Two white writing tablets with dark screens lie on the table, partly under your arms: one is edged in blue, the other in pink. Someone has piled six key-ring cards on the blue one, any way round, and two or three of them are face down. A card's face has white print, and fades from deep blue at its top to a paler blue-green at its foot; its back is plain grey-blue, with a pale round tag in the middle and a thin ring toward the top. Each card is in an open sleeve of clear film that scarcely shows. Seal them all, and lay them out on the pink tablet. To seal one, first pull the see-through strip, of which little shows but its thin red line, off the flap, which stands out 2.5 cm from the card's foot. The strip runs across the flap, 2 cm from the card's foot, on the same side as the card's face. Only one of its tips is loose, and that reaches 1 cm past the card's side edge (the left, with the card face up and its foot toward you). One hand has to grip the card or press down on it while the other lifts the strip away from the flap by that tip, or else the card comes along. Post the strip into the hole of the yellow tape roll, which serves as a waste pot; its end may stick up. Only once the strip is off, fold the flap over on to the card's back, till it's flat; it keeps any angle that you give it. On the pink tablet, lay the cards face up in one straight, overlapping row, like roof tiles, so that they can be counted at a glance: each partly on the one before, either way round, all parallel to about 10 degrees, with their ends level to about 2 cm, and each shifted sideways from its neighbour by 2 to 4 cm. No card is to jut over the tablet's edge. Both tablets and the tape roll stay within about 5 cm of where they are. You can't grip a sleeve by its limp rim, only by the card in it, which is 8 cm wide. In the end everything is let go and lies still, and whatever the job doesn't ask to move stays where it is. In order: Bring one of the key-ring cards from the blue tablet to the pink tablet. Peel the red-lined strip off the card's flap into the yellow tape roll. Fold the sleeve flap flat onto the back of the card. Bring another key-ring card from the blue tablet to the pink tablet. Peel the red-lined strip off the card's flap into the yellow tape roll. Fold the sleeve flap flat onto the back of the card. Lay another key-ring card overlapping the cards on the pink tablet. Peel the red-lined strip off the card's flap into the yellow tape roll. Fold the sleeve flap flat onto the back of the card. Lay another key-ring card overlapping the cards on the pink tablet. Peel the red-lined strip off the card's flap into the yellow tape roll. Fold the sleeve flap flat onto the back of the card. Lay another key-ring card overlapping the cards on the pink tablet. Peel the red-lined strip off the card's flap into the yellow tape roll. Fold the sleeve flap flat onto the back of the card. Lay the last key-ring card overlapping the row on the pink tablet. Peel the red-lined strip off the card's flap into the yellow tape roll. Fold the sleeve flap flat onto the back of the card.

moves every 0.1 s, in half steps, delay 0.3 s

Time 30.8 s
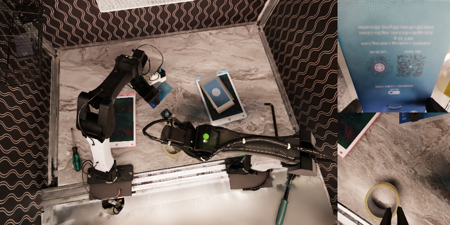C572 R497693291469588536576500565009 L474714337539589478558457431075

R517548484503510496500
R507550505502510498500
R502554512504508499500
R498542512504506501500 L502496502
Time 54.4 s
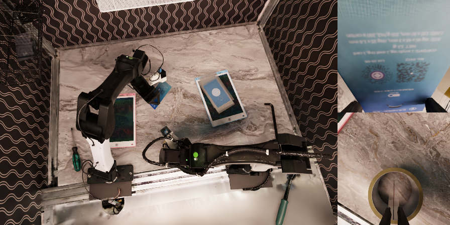C572 R497711282472589535578499563010 L475714337539589478557458430075

hold
hold
R498500500500500502513
R498500500500500502513
R498500500500500502509
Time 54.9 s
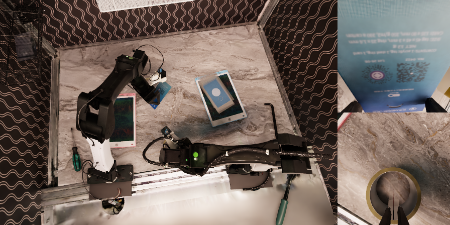C572 R497711282473589536578498563010 L475714337539589478557458430075

R496498499
R496496499
R496496499
R495464519508498503500
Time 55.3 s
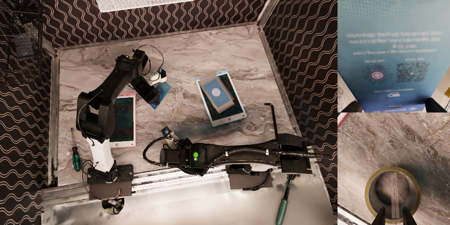C572 R498712282473589536578498563022 L475714337539589478557458430075

R495430542513494504500
R493426570521492506500
R490430586529488509500
R493450592532484505500
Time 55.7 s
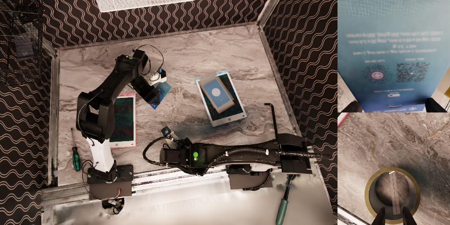C572 R498711283474589537577497563022 L475714337539589478557458430075

R492468563524486504500
R492474563526484504495
R489474569528482505495
R486468585531482507495
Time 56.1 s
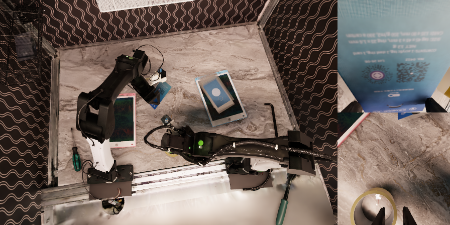C572 R498703296470584546576491565022 L475714337539589478557458430075

R485468568525486508500
R481464566527484510493
R481462570531482511494
R480460584533482511500
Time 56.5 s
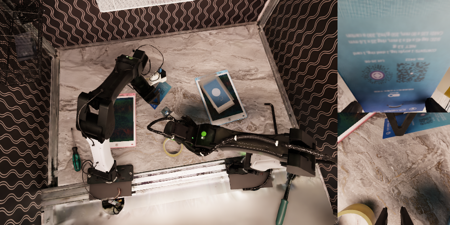C572 R498703307469579553572483568016 L475714337539589478557458430075

R481462566526486512500
R474460563526482512500
R471462566528480513500
R473464581531478511500
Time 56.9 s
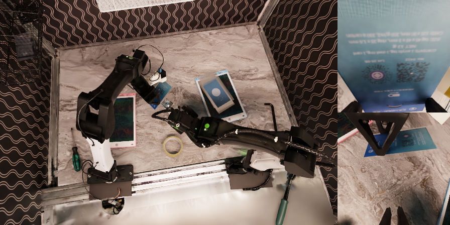C572 R499701319466572561569475568009 L475714337539589478557458430075

R476470563525482510500
R466480561523480510495
R457488564521480509495
R457492562519482509495
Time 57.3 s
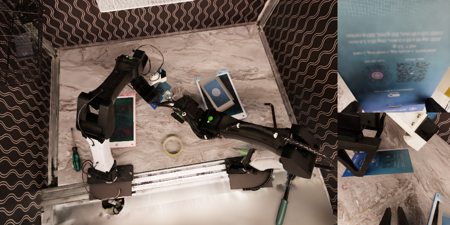C572 R499698331461562568566468568009 L475714337539589478557458430075

R455504566515486508500
R441504561512486512500
R450504545503494521500
R467498527494500527505
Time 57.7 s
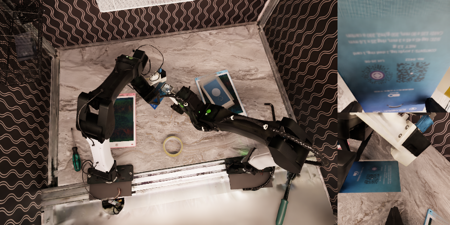C572 R497700340459558570562462568000 L475714337539589478557458430075

R484496514486508534500 L505498497
R492502509479514539500 L505498497
R497510506475518543500 L507498497
R500518502471520542500 L507498497
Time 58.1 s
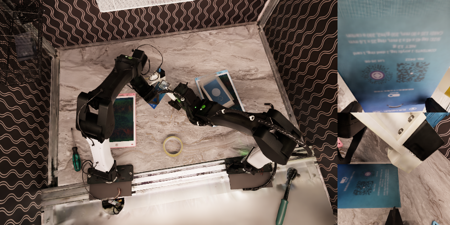C572 R494705346457557569562463569000 L474715337538590479559459431075

R492514497476512533500 L504498499
R487506496484506524500 L504498499
R489494508491502517500
R493490517494500513500
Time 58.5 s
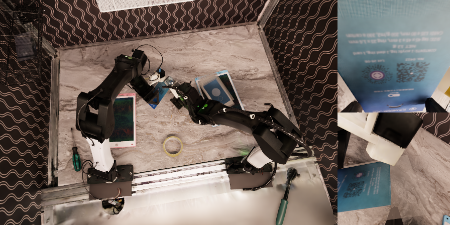C572 R497707347456558568573480565000 L474714337539590478558458431075

R496488522496498512500
R494484521498498512500
R489482518498496510500
R487480518498494510500
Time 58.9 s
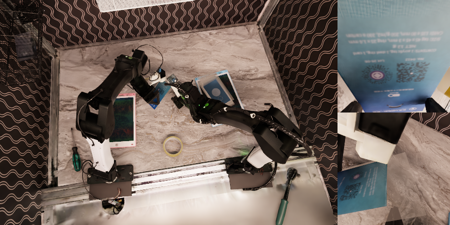C572 R498708348455559567576486563000 L474714337539589478558457430075

R487478518499494508500
R487478518501494508500
R486482514501494506500
R482484509501492506500
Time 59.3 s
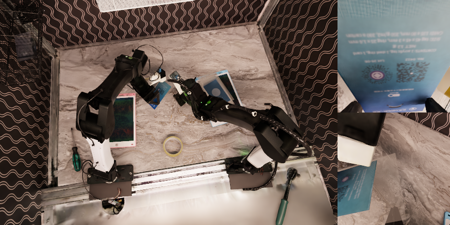C572 R500707351456559567577488562000 L475714337539589478558457430075

R481484507501494506500
R481486505499494506500
R481486505499494506500
R481486505501494506500
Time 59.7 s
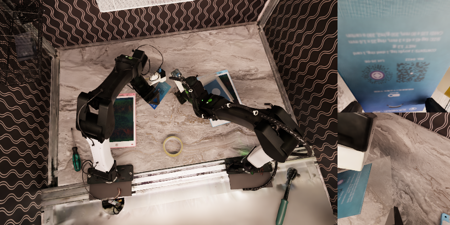C572 R501707352455559567577488562000 L475714337539589478558457430075

R483488503501496506500
R489494502
R493496503
R495494503
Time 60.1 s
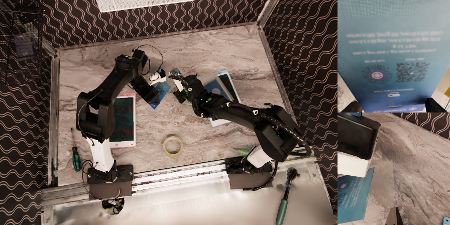C572 R499706352453558567577489563000 L475714337539589478558457430075

R498494502
R500494502
R500494502
R500496502
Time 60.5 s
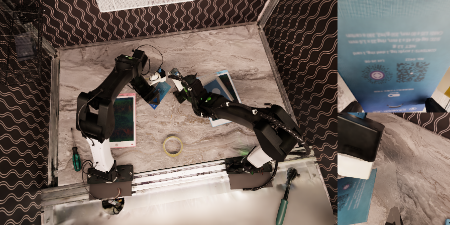C572 R498706352452558566576490564000 L475714337539589478558457430075

R500496502
R500496502
R500496502
R500496502
R500496502
R500496502
R500496502
R500496502
hold
R508492489511492492500
R518486479521484481500
R528482468531476473500
R535478459536474467500
R520466467529478470500
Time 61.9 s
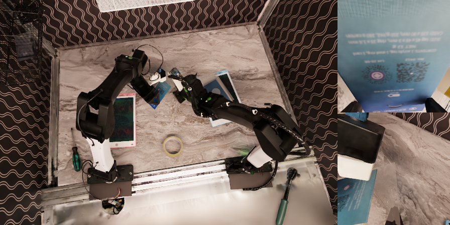C572 R498705352452557566575488565000 L475714337540589478558457430075

R500458474523484473500
R478466488511490480500
R472478497505494485500
R479494503500496488500
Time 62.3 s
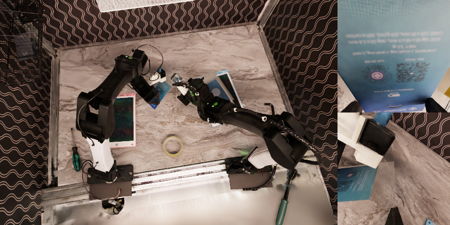C572 R502700349450551570566471569000 L475714337540589478558457430075

R487526504494498485500
R492548501491498482500
R494548501492498485500
R494538499494498487500
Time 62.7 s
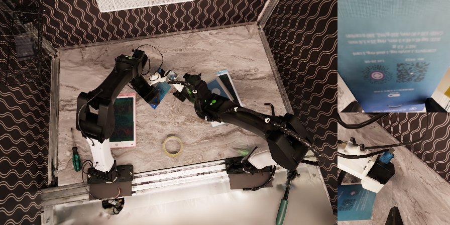C572 R497691351449546572564465568000 L475714337540589478558457430075

R494530501496498489500
R493524505497498491500
R491524507497500491500
R495522503497500493500
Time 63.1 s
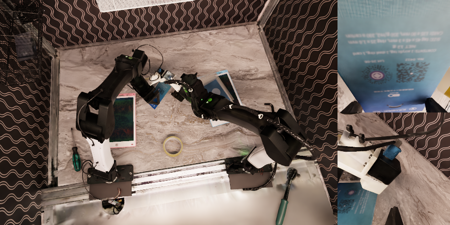C572 R495696353450550571563464569000 L475714337540589478558457430075

R496518497497498493500
R501516496497500493500
R501514494497498493500
R501516494497498493500
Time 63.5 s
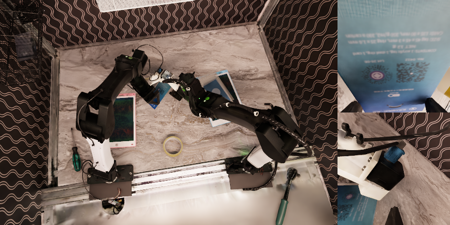C572 R494697354450550571562464570000 L475714337540589478558457430075

R501514494497498493500
R501514494497498493500
R503514496497500493500
R503512496497500495500
R503510496
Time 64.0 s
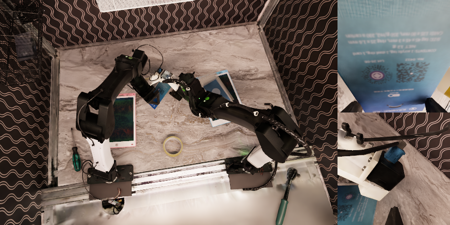C572 R494697354450550571562464570000 L475714337540589478558457430075

R503506496
hold
hold
hold
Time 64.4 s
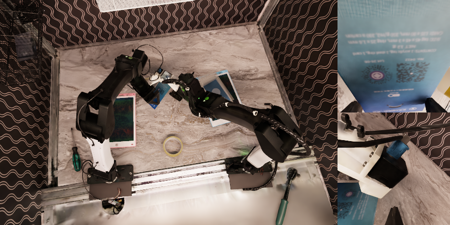C572 R494699354451552570561463570000 L475714337540589478558457430075

hold
R503510496
R505522493500500498500
R516540490
R526558492
R525554494
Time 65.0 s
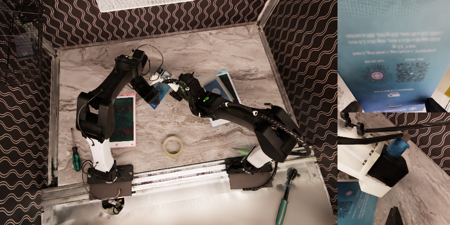C572 R494699354451552570561463570000 L475714337540589478558457430075

R521544497
R512524500
R508510503
R506504503
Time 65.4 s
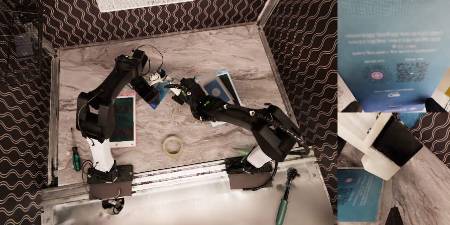C572 R497706352452554570560462570000 L474714337539589478558457430075

R504506501
R501512494
R498514489
R489518482
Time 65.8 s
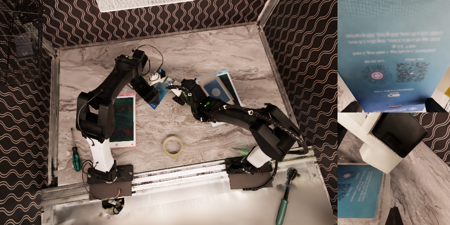C572 R498707352452553570560462570000 L474714337539589478558457430075

R482518477
R483516477
R482516475
R480516472
